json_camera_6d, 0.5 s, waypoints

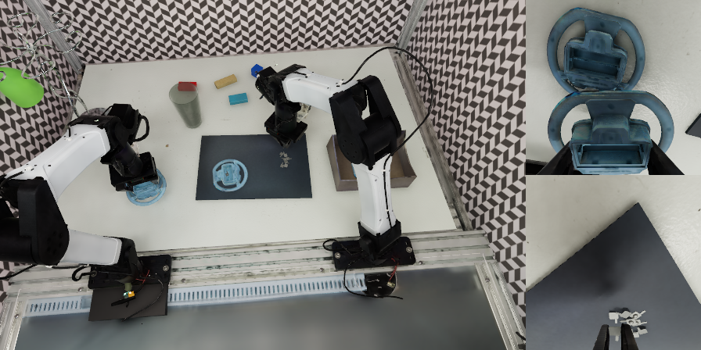R 65 -93 938, 4 49 87, 81 49 -31, 8. L -314 24 850, 2 47 88, 95 -30 13, 59. Camera 836, -2 -46 -89
{"right": {"position": [0.065, -0.093, 0.938], "rotation": [0.583, -0.720, 0.376, 0.811, 0.494, -0.313], "gripper": 0.008}, "left": {"position": [-0.314, 0.024, 0.850], "rotation": [-0.324, -0.833, 0.448, 0.946, -0.296, 0.135], "gripper": 0.059}}

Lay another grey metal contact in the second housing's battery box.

{"right": {"position": [-0.060, -0.045, 0.889], "rotation": [0.327, -0.838, 0.436, 0.944, 0.271, -0.186], "gripper": 0.002}, "left": {"position": [-0.314, 0.024, 0.850], "rotation": [-0.324, -0.833, 0.448, 0.946, -0.296, 0.135], "gripper": 0.052}}
